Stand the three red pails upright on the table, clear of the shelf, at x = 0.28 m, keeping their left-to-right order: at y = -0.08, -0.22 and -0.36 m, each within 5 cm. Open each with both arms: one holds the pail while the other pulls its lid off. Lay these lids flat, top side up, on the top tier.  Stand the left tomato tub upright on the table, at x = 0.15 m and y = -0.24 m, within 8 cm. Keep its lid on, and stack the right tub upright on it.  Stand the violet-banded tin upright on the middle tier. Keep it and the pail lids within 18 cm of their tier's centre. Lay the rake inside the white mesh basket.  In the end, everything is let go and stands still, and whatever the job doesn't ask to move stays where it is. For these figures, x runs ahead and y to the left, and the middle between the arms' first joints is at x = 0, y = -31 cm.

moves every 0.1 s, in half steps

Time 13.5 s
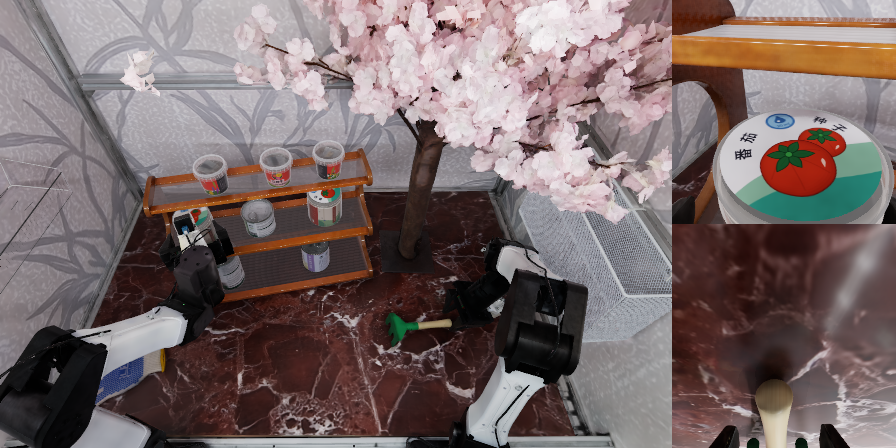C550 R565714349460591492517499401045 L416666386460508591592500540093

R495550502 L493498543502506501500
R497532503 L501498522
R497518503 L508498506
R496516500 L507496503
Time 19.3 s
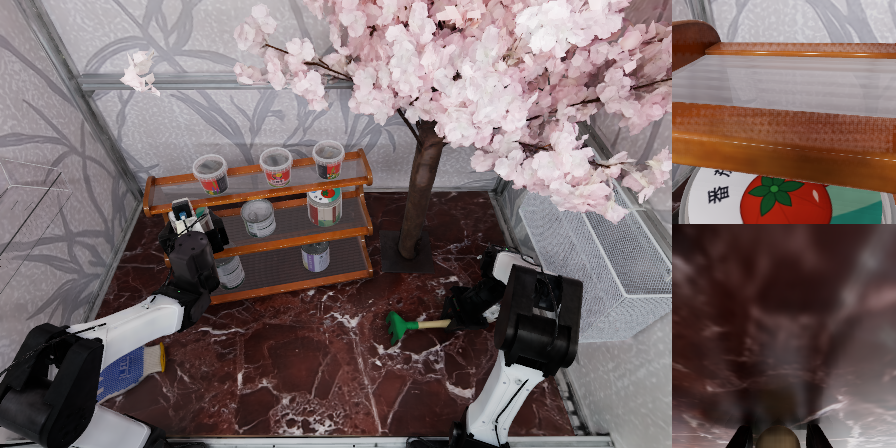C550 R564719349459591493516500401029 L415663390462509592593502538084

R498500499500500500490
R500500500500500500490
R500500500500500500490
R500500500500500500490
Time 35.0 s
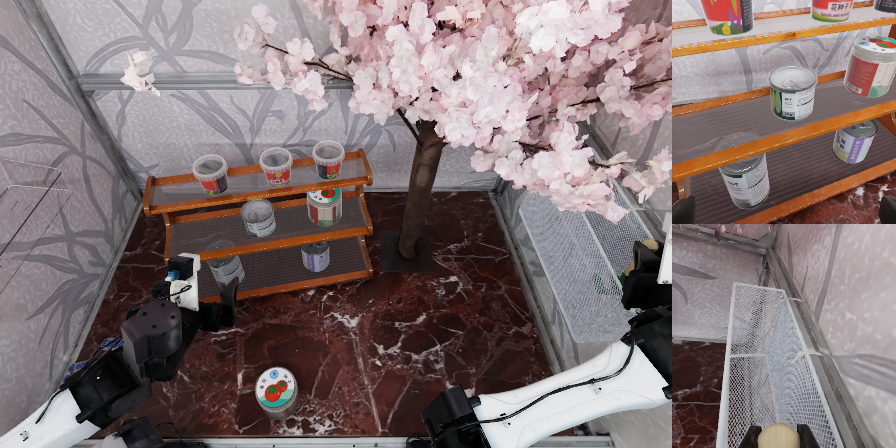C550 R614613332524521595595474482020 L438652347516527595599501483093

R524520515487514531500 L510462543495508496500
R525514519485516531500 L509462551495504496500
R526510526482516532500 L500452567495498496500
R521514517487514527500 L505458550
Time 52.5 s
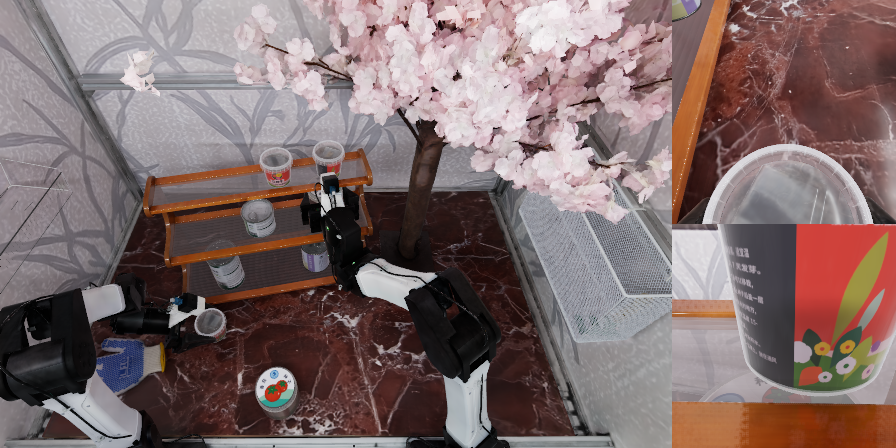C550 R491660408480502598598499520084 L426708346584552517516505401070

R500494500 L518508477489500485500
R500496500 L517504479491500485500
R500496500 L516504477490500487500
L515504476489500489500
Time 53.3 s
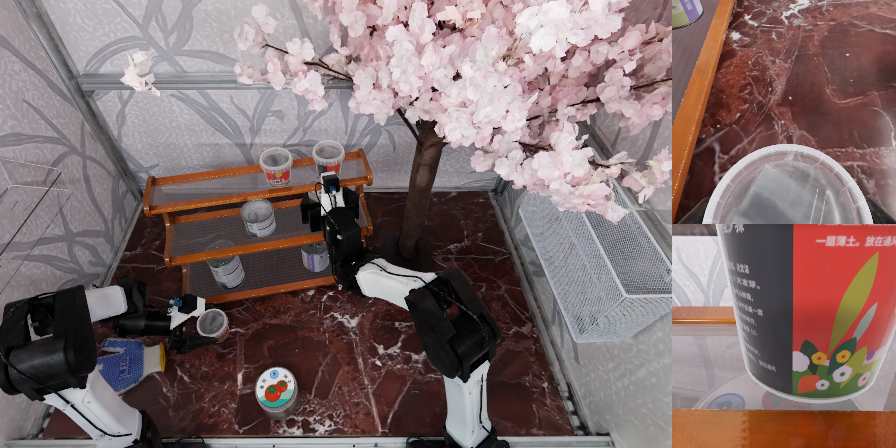C550 R491659408480500598598500520084 L427708346586548517517505402070

L508502475489502495500
L506502481490500498500
L503502488493500501500
L500502494
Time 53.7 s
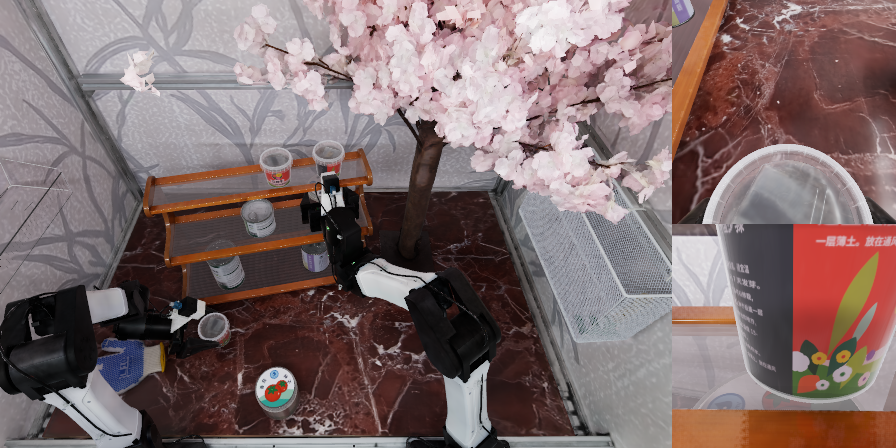C550 R491659408480500598598500520084 L428709343587546515517501401070

hold
hold
R504500491 L499500497497500501524
R506500481 L498500499499500502524
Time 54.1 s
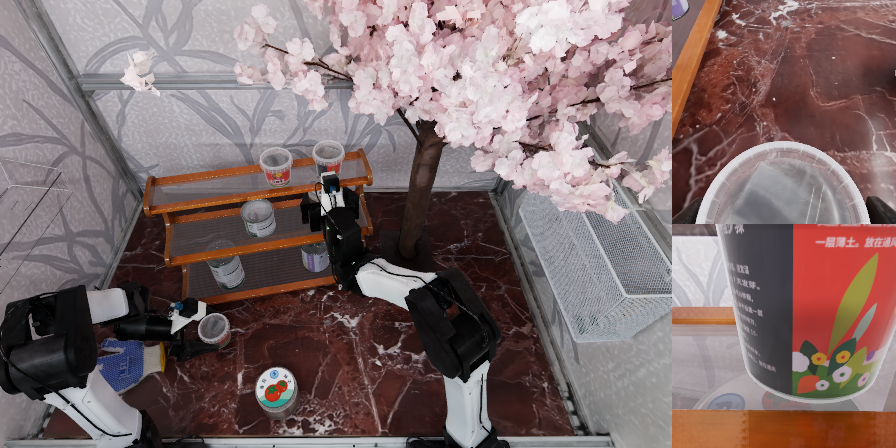C550 R491658408480500598598500520084 L428710342587548514516499401086

R510498465 L499496502500500500515
R516502451498498499500 L501492509
R514506441 L500490511504498495500
R512508436 L500490511504498495500
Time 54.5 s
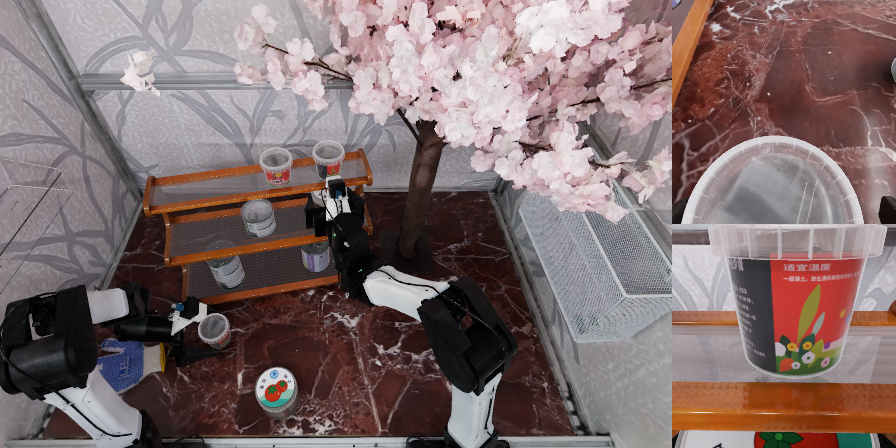C550 R494656402479499598598500521084 L428710342586549513516498401093

R513512427498496499500 L488476508504498500500
R517516423 L474460506503498503500
R522518416497498497500 L464448502504500506500
R525518415497498497500 L458446497502500510500
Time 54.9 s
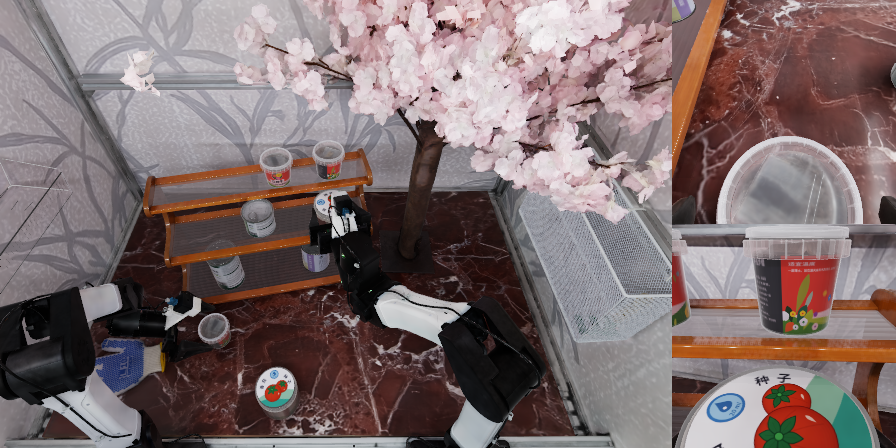C550 R496655389476499597597500524085 L425705343585550514517499401093

R524518412497498497500 L460450487500502511500
R524520412497498497500 L460452481497504512500
R517524440 L473466482498504510500
R505532441495500496500 L485480485500504506500
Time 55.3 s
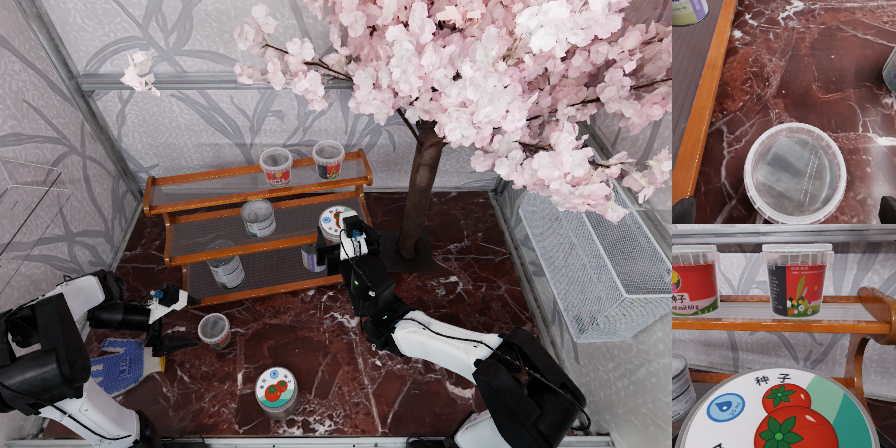C550 R499653376474498596596501526085 L420698343583554515517500402093

R495538435495500496500 L495494485498504504500
R492546432493498495500 L495498491
R482544429493498495500 L495498496
R479540432495502496500 L494498498
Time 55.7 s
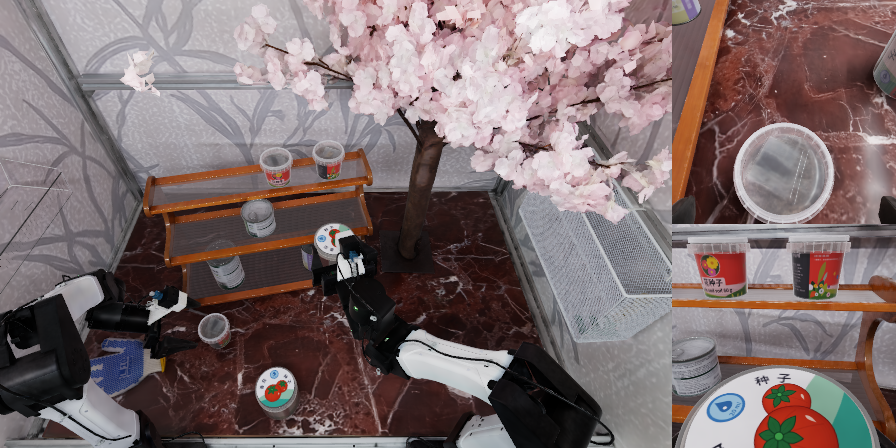C550 R497655366470498596596501530085 L420698341583554513516498401093

R471544429495502496500 L494498500
R470550427496502494500 L496498500
R476548429496504494500 L497496501
R477546432496504494500
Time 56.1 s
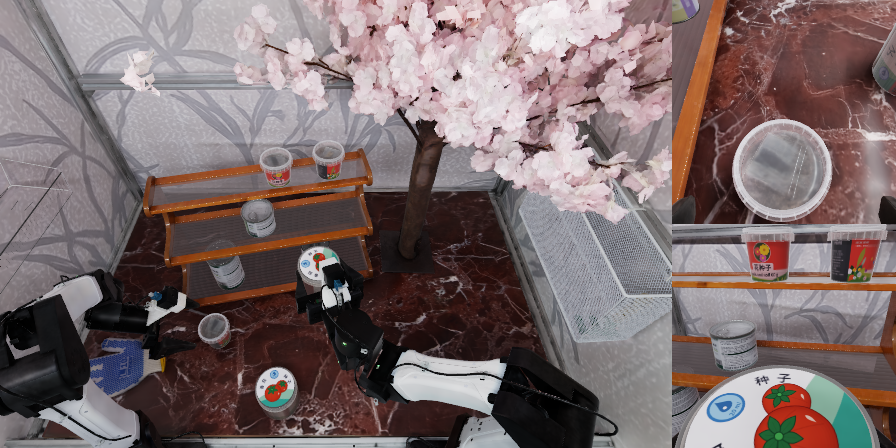C550 R489658353466498594594501534085 L419698341583555513516499401093

R477546432496504494500
R477550432496506494500
R474556433495506491500
R472562432494506489500
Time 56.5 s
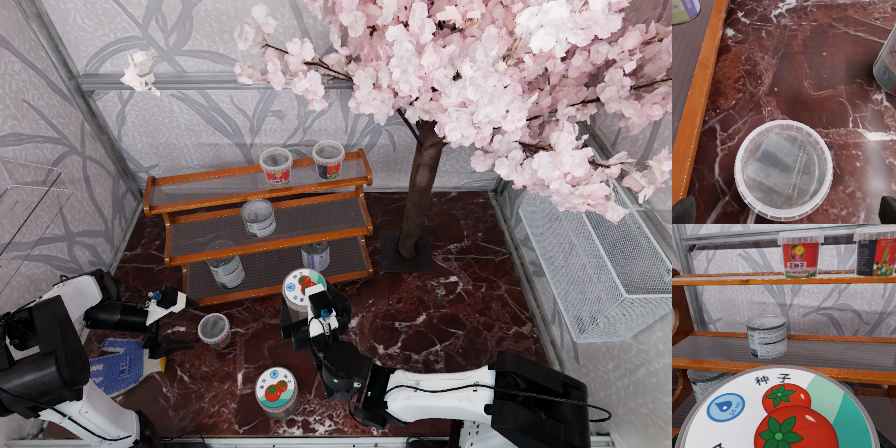C550 R482659341464496593593504537085 L419698341583555513516500401093

R474566433495504487500
R474562433497504488500
R473562435497504488500
R472562432497504486500
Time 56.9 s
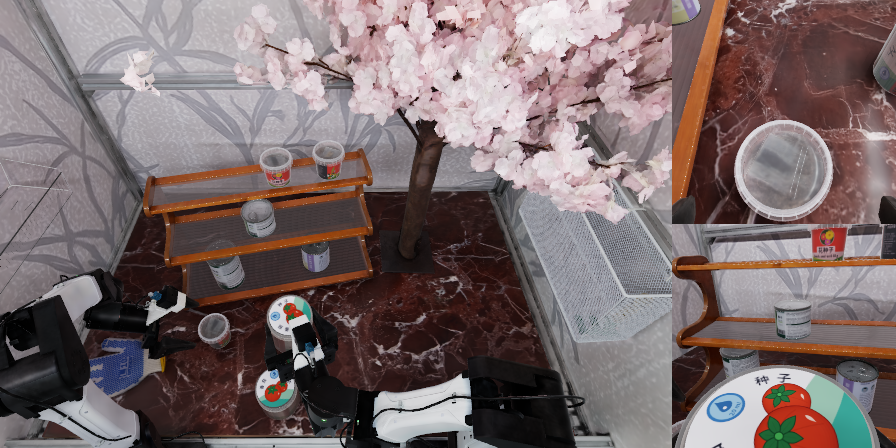C550 R475664327461498592592504540085 L419698341583555513516500401093

R471556434497504486500
R468550432498504488500
R467544434499504491500
R471546440499506491500
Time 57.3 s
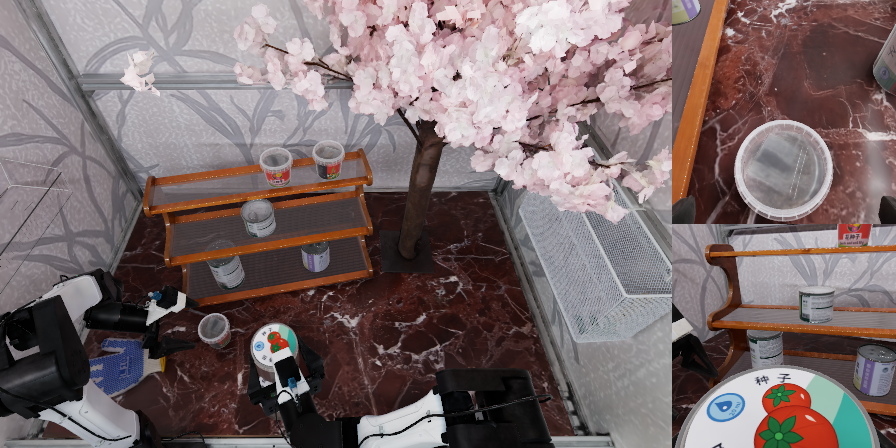C550 R468668315458498591591504542085 L419698341583555513516500401093

R482544460500506489500
R491552475501506487500
R497558486501506487500
R495564485502504486500
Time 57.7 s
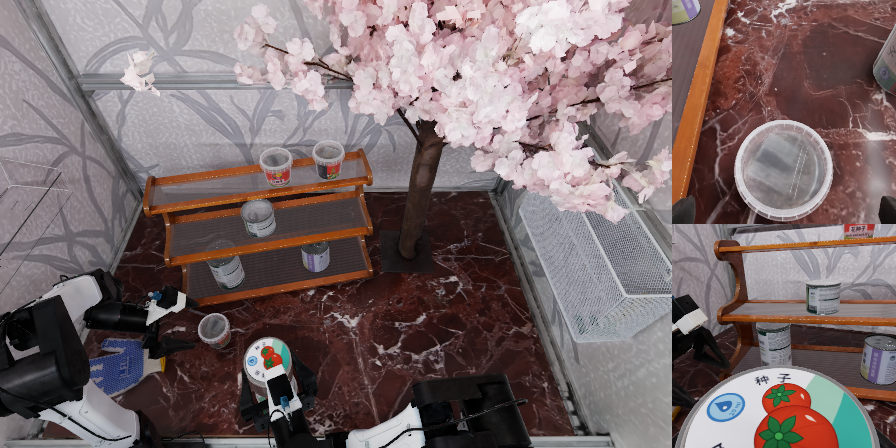C550 R466671310459498591591505541085 L419698341583555513516500401093

R495558487502502486500
R499554491502502486500
R500550496502502486500
R502554496502502486500
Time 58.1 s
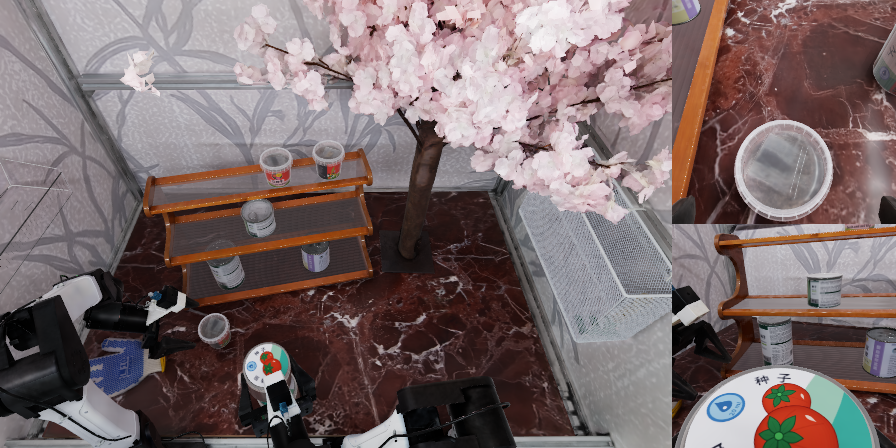C550 R466673309460498592591506540085 L419698341583555513516500401093

R502554496503502484500
R503556497503502484500
R503556497501500481500
R503554497501500481500
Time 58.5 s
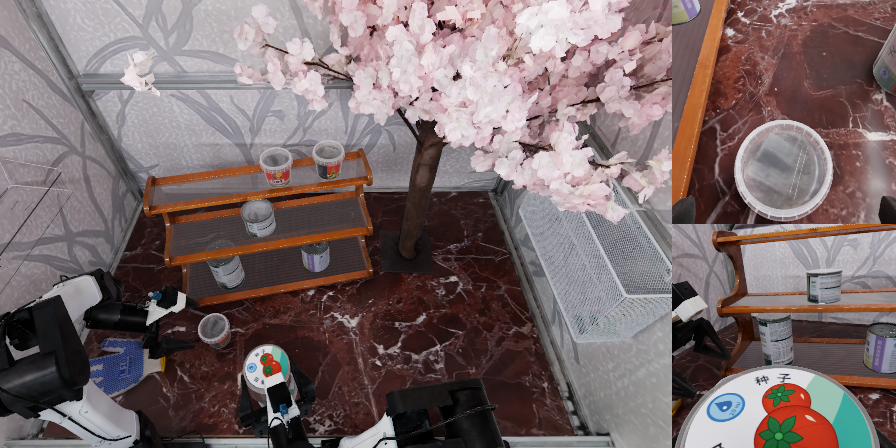C550 R465676309460497592591508540085 L419698341583555513516500401093

R505552498502500479500
R505550498502500479500
R505550498502502479500
R508548497502502479500
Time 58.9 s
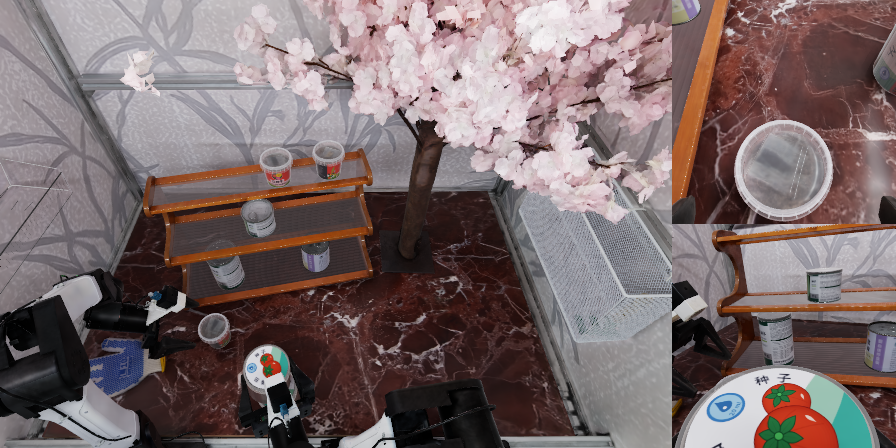C550 R465676309460498592591508540085 L419698341583555513516500401093

R506548496502502479500
R506542496503500482500
R504528500502500486500
R504514500502500490500
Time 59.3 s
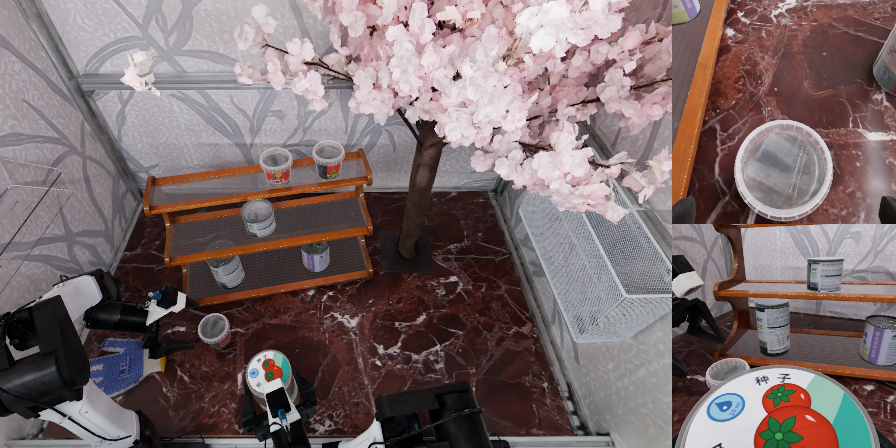C550 R466681309460499592592502540085 L419698341583555513516500401093

R502506501
R502506501
R502506501
R502506501
R502506501
R502506501
R502506501
R502506501
R502506501
R502504501
R502504501
R502506501
R502504501
R502504501501500498514
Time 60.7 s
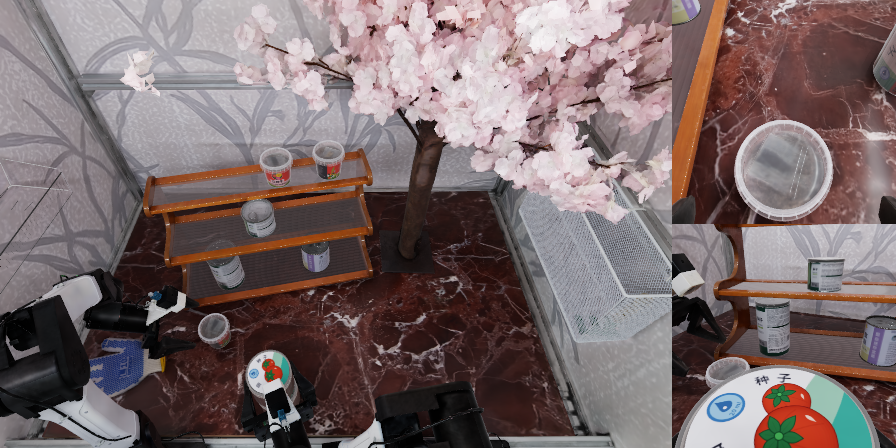C550 R466681309460500592592501540085 L419698341583555513516500401093

R502504501501500498509
R502502501501500498507
R494490500500500506500
R494488500498500510500
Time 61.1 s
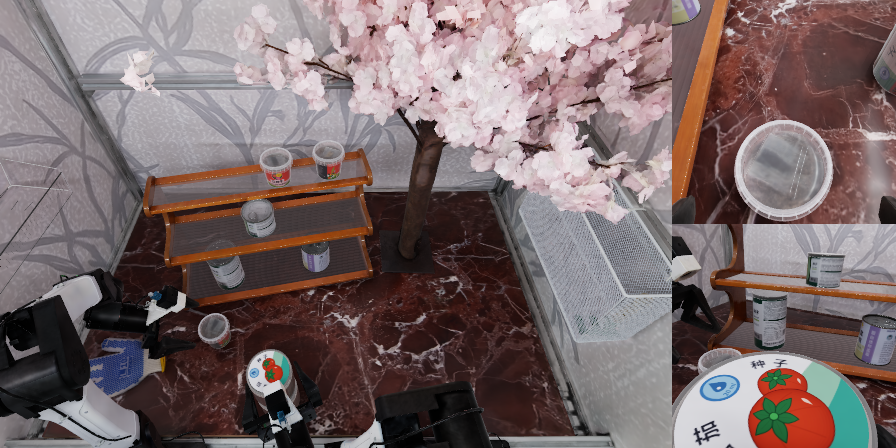C550 R467683309460501592592495540092 L419698341583555513516500401093

R494488500498500510500
R494464500498500510500
R496440500498500510500
R497420501499500508500
R502406501499500508500
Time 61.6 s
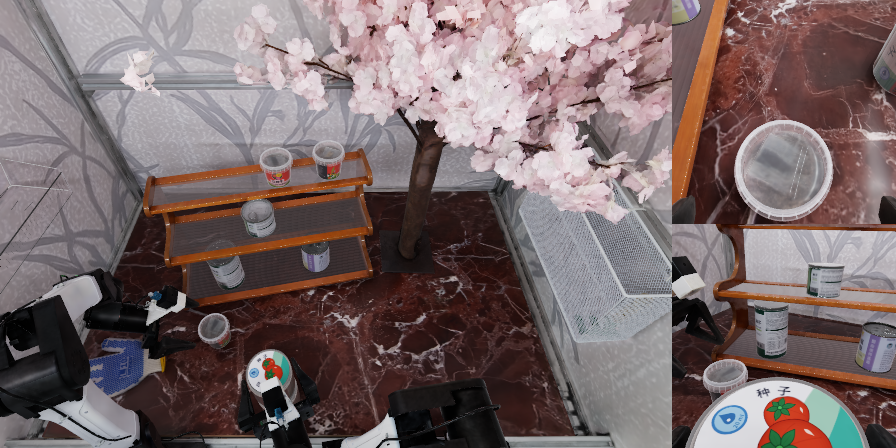C550 R466676309460500592592498540092 L419698341583555513516500401093

R511410511
R519420521496498498500
R537446542495496496500
R547464559493494495500
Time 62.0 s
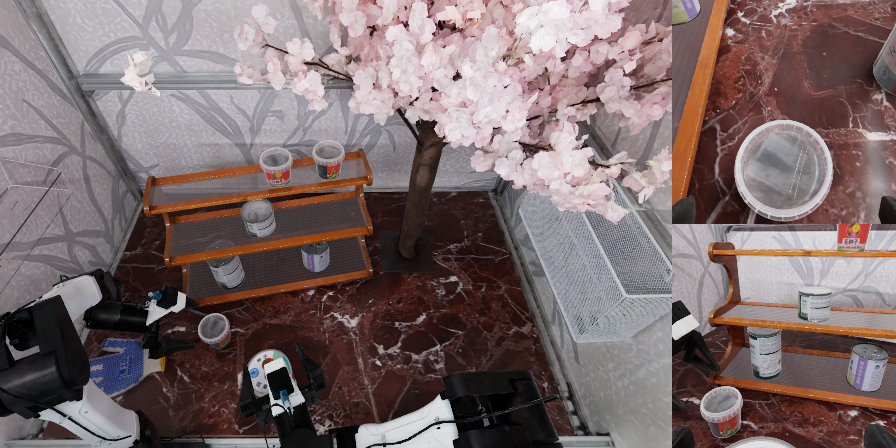C550 R470664313461500592592501539092 L419698341583555513516500401093

R552486567492490494500
R537506546493488491500
R533508540492486492500
R536506543492484494500
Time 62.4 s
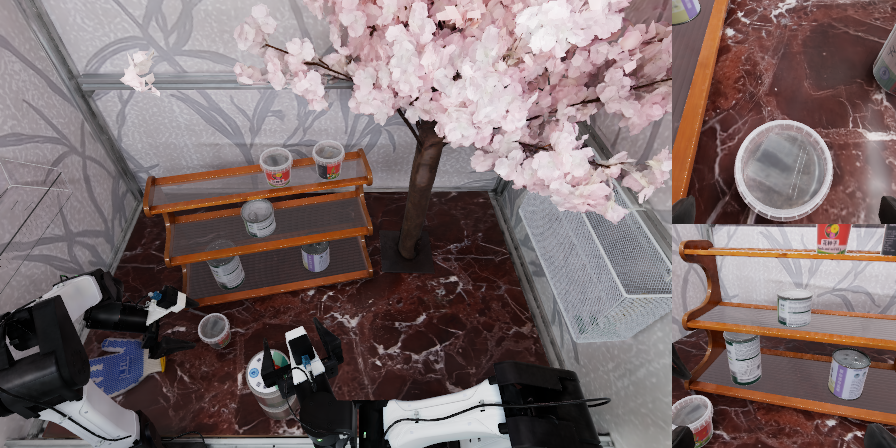C550 R477662322461504592592499539092 L419698341583555513516500401093

R548502555491484496500
R539496542492486499500
R529502540492484499500
R527512544491484496500
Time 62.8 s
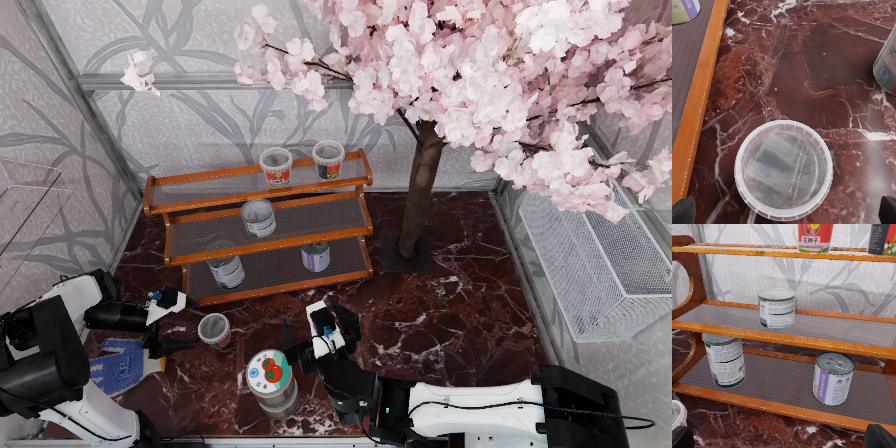C550 R485662332459508591591498541092 L419698341583555513516500401093

R538518559491486496500
R529510540492488499500
R514518539493488501500
R506530544493492501500
